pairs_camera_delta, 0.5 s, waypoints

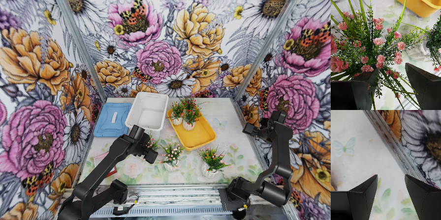R 529 148 802, 24 25 94, 86 39 -32, 43. L -102 228 779, 34 34 88, 82 35 -45, 42. Camera 882, 2 -65 -76

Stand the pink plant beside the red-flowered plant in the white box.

R: position x=+0 y=+0 z=+0 rotation rx=+0.0 ry=+0.1 rz=-0.1 grip=-1 | L: position x=+13 y=+19 z=+53 rotation rx=-0.1 ry=+0.2 rz=+0.4 grip=+1
